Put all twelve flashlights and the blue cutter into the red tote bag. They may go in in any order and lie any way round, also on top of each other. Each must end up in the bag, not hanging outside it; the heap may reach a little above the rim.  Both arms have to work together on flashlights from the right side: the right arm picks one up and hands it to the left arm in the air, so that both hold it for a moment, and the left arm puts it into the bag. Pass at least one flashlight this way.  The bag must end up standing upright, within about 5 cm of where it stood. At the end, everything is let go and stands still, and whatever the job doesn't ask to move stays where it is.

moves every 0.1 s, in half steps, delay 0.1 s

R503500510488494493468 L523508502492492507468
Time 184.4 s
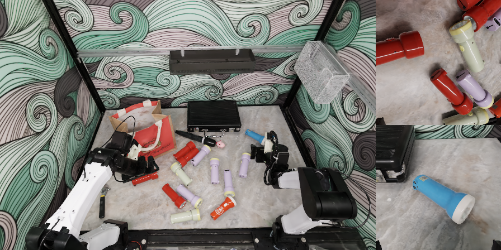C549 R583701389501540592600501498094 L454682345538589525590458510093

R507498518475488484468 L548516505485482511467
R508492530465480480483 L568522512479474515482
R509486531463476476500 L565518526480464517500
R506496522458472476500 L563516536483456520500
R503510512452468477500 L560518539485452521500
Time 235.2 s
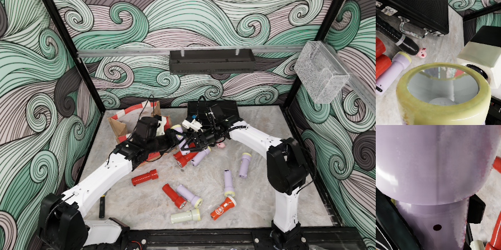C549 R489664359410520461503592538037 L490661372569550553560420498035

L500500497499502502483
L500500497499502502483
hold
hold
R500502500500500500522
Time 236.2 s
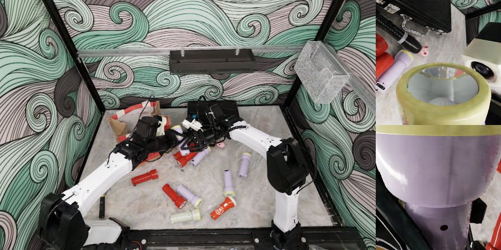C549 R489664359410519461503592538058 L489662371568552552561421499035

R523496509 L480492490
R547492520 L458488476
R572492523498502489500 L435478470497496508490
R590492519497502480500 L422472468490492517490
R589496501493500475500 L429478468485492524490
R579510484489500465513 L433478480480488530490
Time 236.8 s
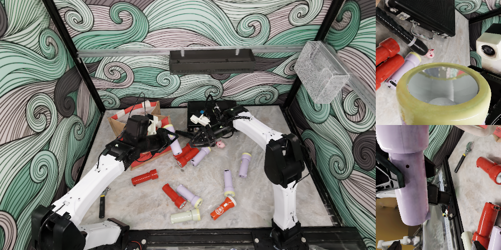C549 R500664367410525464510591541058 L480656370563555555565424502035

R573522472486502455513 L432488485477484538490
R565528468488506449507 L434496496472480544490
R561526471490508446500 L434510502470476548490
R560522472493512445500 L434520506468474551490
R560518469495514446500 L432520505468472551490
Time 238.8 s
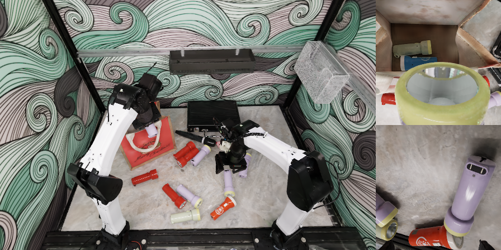C549 R534695350479597488597522510071 L455645380488589544587488548035

R528504496515522473500 L498510499
R524500495514520478500 L500508500
R522498497514518481500 L502504501
R522496497514518481500
R521496498515518483500
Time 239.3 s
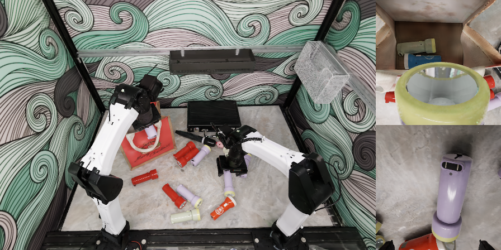C549 R537698349492599493600508503071 L455647380486590542587490548035

R521496495513516482500
R518494499513514485500
R514488501512512491500
R512486501509508494500
R510484503508508496500
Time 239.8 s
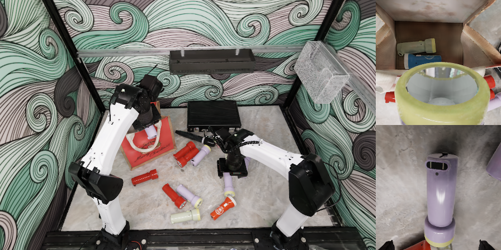C549 R538700348498600496600502498071 L455647380486590542587491548035

R509484502508506496500
R509484502508506496500
R507484500507504498500
R507490498
R505496496
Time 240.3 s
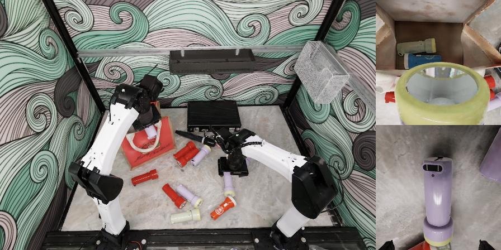C549 R539698349499600501600501495071 L455647380486590542587491548035

R504500495
R502502494
R501502496
hold
hold
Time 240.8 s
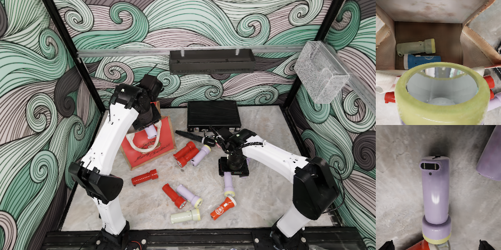C549 R539698348500600500600500495071 L455647380486589543587490548035

hold
R499514487 L485500527502508501490
R498528476 L472500552502516501490
R496534468 L462500572503522502490
R490532473 L456506584503528502490
R487530478505502506500 L461512583505534504490
R487530481507502508500 L469514584505538504490
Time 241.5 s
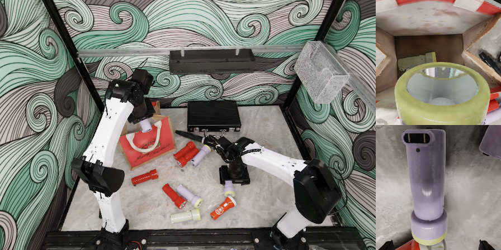C549 R541705340503600497600497497071 L447648392488589544591492540035

R485540489507502508500 L475526578506540505490
R485548497507502508500 L479538579509542504490
R484550505507502508500 L482548571508542506490
R483544510507502508500 L492562558508542506490
R482538514505502506500 L501570550510540507490
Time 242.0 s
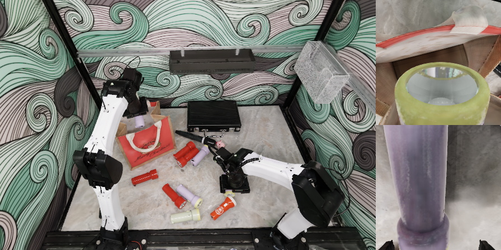C549 R541714336502600498600498496071 L441660404494590544598497518035

R485536514504502505500 L508574540511538505490
R486528512 L510558530515536506490
R488518509 L511538525521534505490
R488510509 L511530518522532507490
R491508506 L505532511517534507490
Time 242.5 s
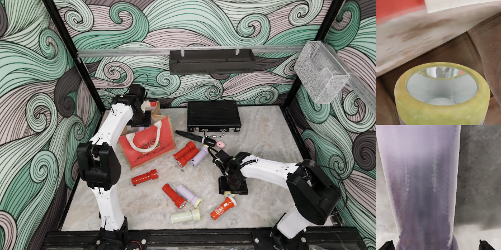C549 R540717337501600500600499496071 L442680405497591540600503500035

R494508505 L496540505512538511490
R495508504 L495532504509534512490
R495508504 L484528505504538515490
R496504502 L474522508499540519490
L467528511493542522490
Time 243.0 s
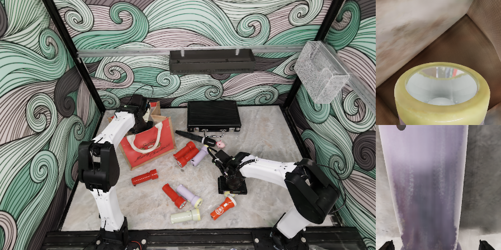C549 R539718338500600500600500496071 L440690405496592539597513479035

L466542510485544527490
L465552511482544531490
L461552513482542534490
L454552509483540537490
L452552507487534535490
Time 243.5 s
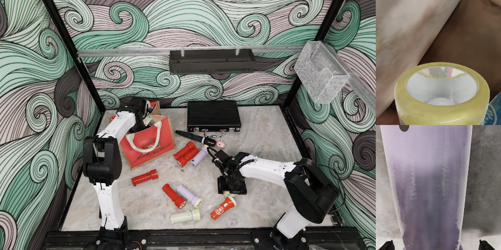C549 R539718337500600499600500496071 L435700406489594531585525454035

L456544505489528532490
L462540507495522526490
L466538505496518522490
L472540502497514518490
L474538501497510515490
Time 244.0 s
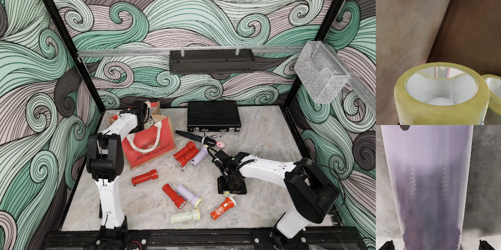C549 R539718337500600499600500496071 L430706408478593530573536441035

L477534501496508512490
L478532499497506510490
L480530497497506508490
L480532497497504508490
L480530497497504508490
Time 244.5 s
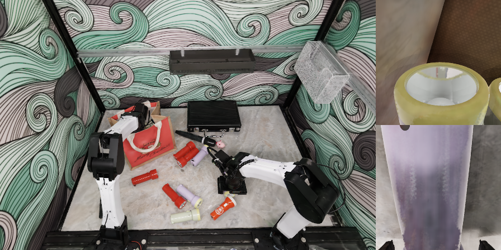C549 R539718337500600499600500496071 L428710408474592530567540437035

L484526495498502506490
L486520495
L489516495
L489514495
L489514495
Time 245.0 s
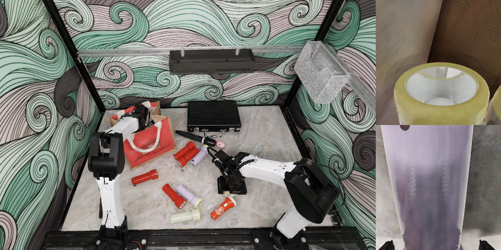C549 R539718337500600499600500496071 L427711409472591531566541437035

L490514493
L490512493
L494510495
L497506498
hold
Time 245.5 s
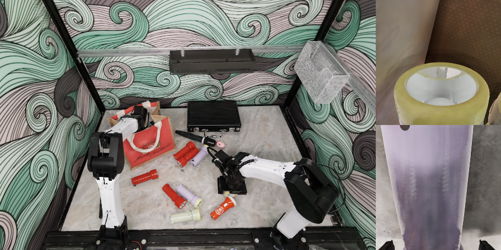C549 R539718337500600499600500496071 L426713408472591530566541437035

hold
hold
R500500500500500500460 L500500500498500499517
R500500500500500500460 L500500500498500499517
R500500500500500500466 L500500500498500499514
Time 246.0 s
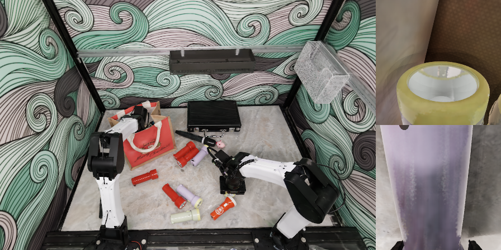C549 R539718337500600499600500496045 L425713408472591530566541437050

R500500500500500500473
R500500500500500500473
R499500502500500500473 L503498500
R499464502 L520466497502492487500
R499428502 L538432496505482474500
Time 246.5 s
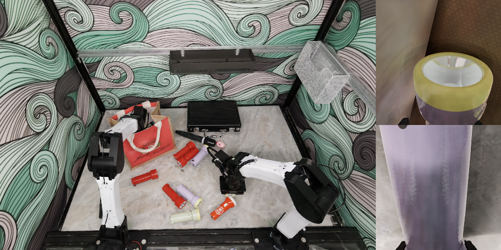C549 R539717337500600499600500496045 L425713407472592529566540437051

R484390508496494512490 L549412494510472463500
R474366508493486522490 L557402490513468455500
R465378507489478532490 L554406480516464455500
R462402502484472535490 L554406480520460455500
R458432496480468537490 L551408485525458456500
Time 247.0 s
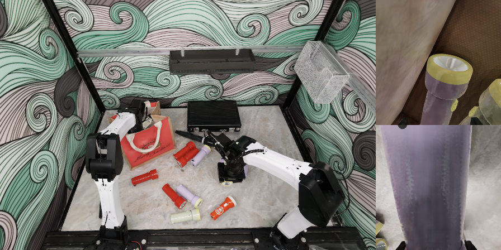C549 R532694343484599497599516502045 L432700407487594530585526455051

R452446497480466540490 L551416488528458458500
R444458501482466544490 L551420488527458460500
R439462505485466548490 L551422495528456461500
R439462509489468549490 L544408505527456463500
R439462512492470548490 L536394512526456467500
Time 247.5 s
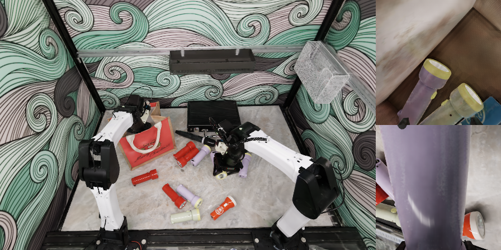C549 R523687346463592484591539514045 L439689406496591540597513480051

R447468508496474542490 L527398515523462472500
R451470506496476539490 L515386513519466477500
R452470507499478539490 L506382502515470479500
R452468512498480540490 L500378497511470481500
R461474509500484534490 L500408490506478485500
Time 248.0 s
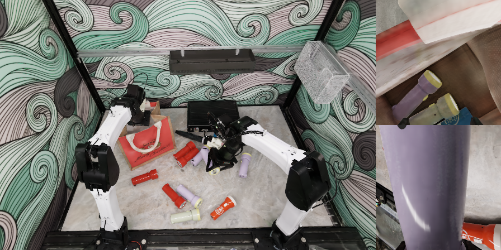C549 R516683348449583476580556522045 L441669410498586550600502500051

R460472510501484536490 L500422473502482484500
R456470512502484538490 L498438456497484480500
R451466516501484543490 L493426448497484478500
R459472515501486536490 L494430461501488481500
R459470515503486537490 L499422447507490478500
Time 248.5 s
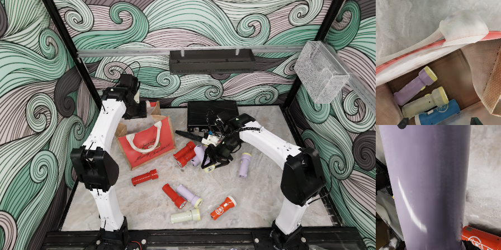C549 R511680349439574471570567525045 L439659406501587549599494509051

R457466515505486541490 L506424430507492473500
R451462519505484544490 L510414415508492469500
R459468515504488538490 L508424432509494474500
R458466516505488541490 L515438429507496470500
R457462515505488544490 L522456422504498468500
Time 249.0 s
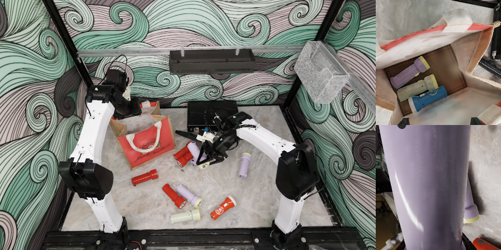C549 R506678351431565468559576528045 L439648396510585552597481512051

R453460520506486546490 L525460415503500465500
R451458523508486550490 L533454408507500463500
R451456523508486550490 L540452408511502458500
R453454520508488550490 L545460411511504458500
R452450522509488551490 L552466419514504458515
